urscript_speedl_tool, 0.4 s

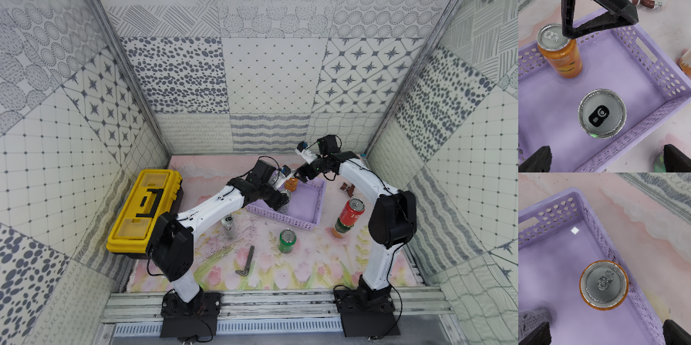R 196 715 600, -43 78 46, 74 1 67, 83. L 82 696 462, 55 73 40, 60 -2 -80, 82. Camera 891, 1 77 63, 100 -1 0

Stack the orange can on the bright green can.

speedl(in_tool([-0.011, 0.000, 0.068, 0.00, 0.01, 0.00]), a=5) # right
rq_move(13) # right
speedl(in_tool([-0.014, 0.000, 0.066, 0.00, 0.00, 0.00]), a=5) # left
rq_move(13) # left
